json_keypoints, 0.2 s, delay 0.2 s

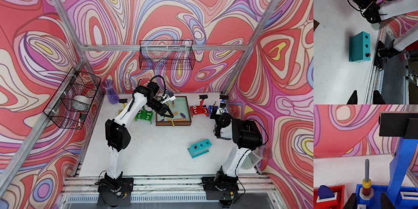R 482 -391 108, 98 -13 -13, -13 -99 1, 30. L 311 -23 260, -28 -79 -55, -68 -25 69, 17. Camera -122 58 885, 64 0 -77, -1 -100 -1
{"right": {"points": [364.4, -375.9, 122.8, 485.7, -366.4, 107.4, 479.2, -416.3, 107.7]}, "left": {"points": [344.0, 71.7, 326.7, 298.1, -27.2, 273.3, 323.6, -18.0, 247.5]}}

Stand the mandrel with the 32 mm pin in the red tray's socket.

{"right": {"points": [364.4, -376.2, 122.9, 485.6, -366.3, 107.3, 479.2, -416.4, 107.7]}, "left": {"points": [300.7, 43.0, 337.5, 259.4, -50.9, 270.4, 298.6, -35.7, 243.6]}}
